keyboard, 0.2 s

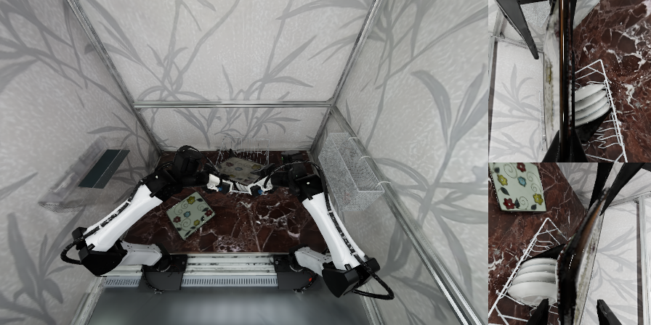R 40 556 385, -76 50 41, -24 -81 54, 42. L -79 547 378, 73 55 40, -20 74 -64, 7. Camera 905, -1 77 64, 100 1 0

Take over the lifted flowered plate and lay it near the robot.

R> a1 r1 x1 L> x7
